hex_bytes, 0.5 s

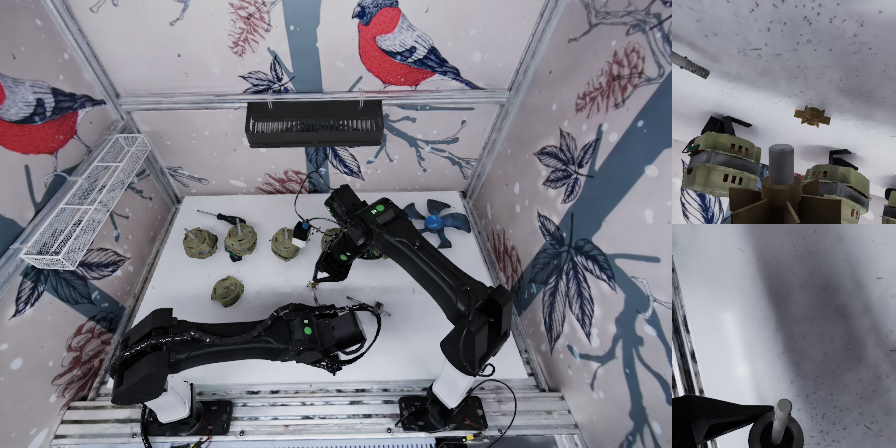R -45 629 372, -56 83 -5, 28 25 93, 32. L -45 747 326, 1 71 70, -94 24 -23, 43. Camera 880, -1 77 64, 100 1 0

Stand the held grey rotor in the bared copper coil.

8017FE7FC8007FA805A8D8067FD803805800803FFF
